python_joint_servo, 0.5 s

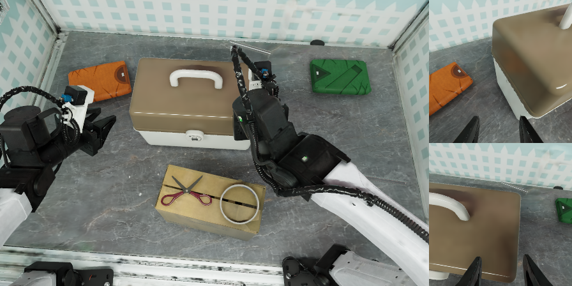R joints 41 74 64 -29 29 22, 339 -131 257, 83 4 -55, 5 -100 0, 39. L joints -5 69 39 1 25 13, 360 206 186, 75 -48 -46, -54 -84 1, 43. Camera 19 -34 807, 39 -2 -92, -4 -100 1
right.servo_j([0.709, 1.297, 1.123, -0.513, 0.512, 0.384])
right.gripper.move(0.039)
left.servo_j([-0.079, 1.209, 0.675, 0.012, 0.445, 0.233])
left.gripper.move(0.043)

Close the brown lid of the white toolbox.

right.servo_j([0.710, 1.293, 1.144, -0.526, 0.522, 0.385])
right.gripper.move(0.041)
left.servo_j([-0.079, 1.211, 0.673, 0.047, 0.448, 0.228])
left.gripper.move(0.044)
